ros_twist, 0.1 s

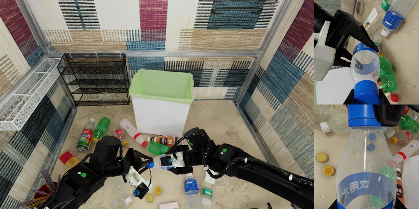R 228 -10 178, 23 69 -69, 91 8 40, 56. L 204 74 226, 30 -80 -51, -32 42 -85, 29. Camera -64 62 804, 70 -5 -71, -5 -100 1

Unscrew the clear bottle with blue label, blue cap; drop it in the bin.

right_twist: {linear: {x: 0.000, y: 0.000, z: 0.000}, angular: {x: 0.00, y: 0.00, z: 0.00}}
right_gripper: {position: 0.016}
left_twist: {linear: {x: 0.000, y: 0.000, z: 0.000}, angular: {x: -0.46, y: 1.34, z: 0.83}}
left_gripper: {position: 0.000}
